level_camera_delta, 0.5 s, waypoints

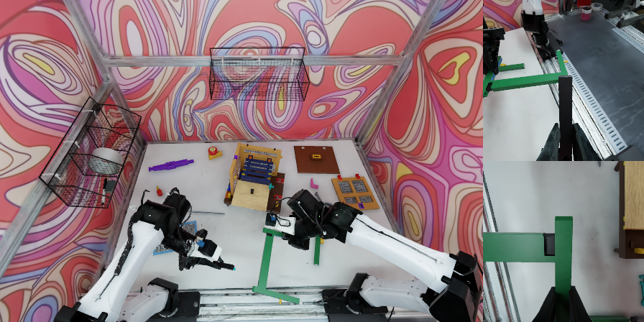R 140 750 294, -40 90 16, 22 -8 97, 14. L -69 669 185, 80 52 -31, -38 4 -92, 12. Camera 905, 0 77 63, 100 1 0

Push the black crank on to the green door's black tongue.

R525535495484551492486 L496498490493500503488
